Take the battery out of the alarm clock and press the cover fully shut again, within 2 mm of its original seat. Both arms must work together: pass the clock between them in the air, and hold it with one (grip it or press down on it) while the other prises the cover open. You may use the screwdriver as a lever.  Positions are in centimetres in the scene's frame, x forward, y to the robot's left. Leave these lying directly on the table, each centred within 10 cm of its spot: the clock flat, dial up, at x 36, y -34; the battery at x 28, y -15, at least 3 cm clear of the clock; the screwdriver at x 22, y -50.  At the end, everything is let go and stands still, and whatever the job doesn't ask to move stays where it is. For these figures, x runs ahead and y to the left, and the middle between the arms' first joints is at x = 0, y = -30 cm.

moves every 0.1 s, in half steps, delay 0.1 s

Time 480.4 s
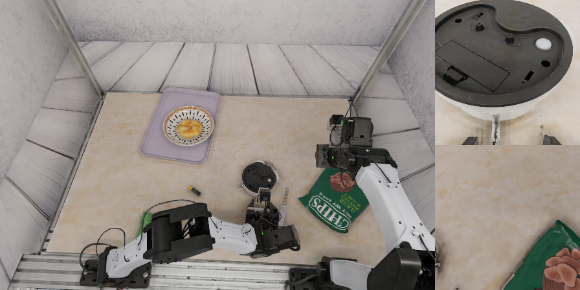C556 R577676355503583556600500496045 L530714333510545589599498489044

L487516519506498509500
L486512515506498509500
L484514511506498509500
L484516511504496510500
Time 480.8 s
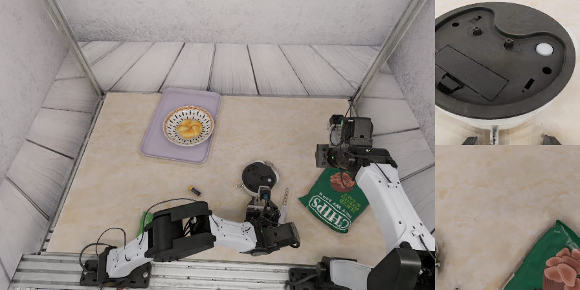C556 R577676355503583556600500496045 L530714334511544589599498489044

L482516511504496510500
L482516511504496510500
L482516511504496510500
L482516511504496510500
L482516511504496510500
L482516511504496510500
L484514511504496510500
L485510509503498508500
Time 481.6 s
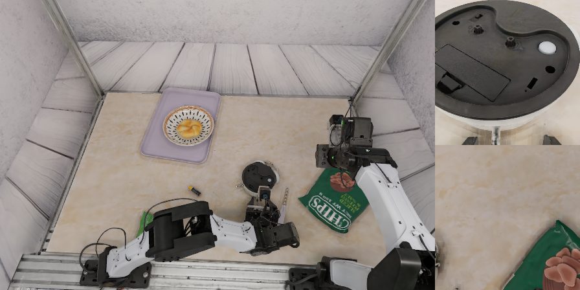C556 R577676355503583556600500496045 L529715335509544589600499490044

L490504504503500506500
L494500501
hold
hold
